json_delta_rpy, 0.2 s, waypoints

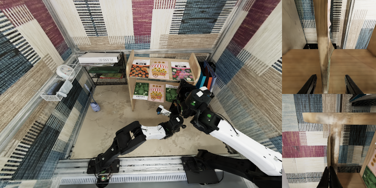R 335 -174 429, 99 -16 1, 1 -1 -100, 2. L 335 -178 216, 98 -20 1, -1 0 100, 47. Camera -41 58 799, 63 -1 -78, -3 -100 -1

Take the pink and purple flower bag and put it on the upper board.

{"right": {"grip": 0.47}, "left": {"position": {"x": 0.0, "y": 0.0, "z": 0.1}, "grip": 0.03}}
